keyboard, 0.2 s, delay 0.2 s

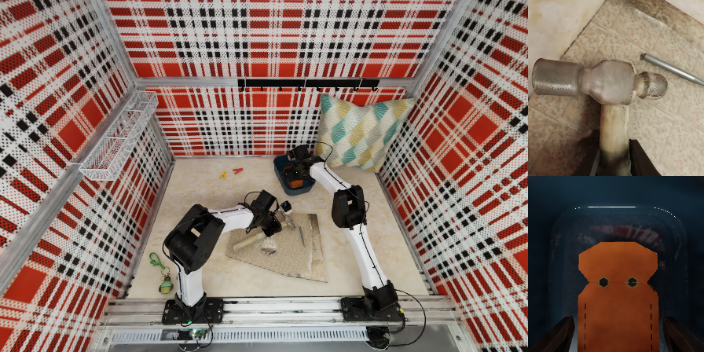R 162 849 717, -16 87 47, 95 0 32, 75. L 66 841 425, 52 84 18, 46 -10 -88, 21. Camera 884, 1 76 64, 100 -1 0

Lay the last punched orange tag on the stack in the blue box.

R> x1 L> f1 x21
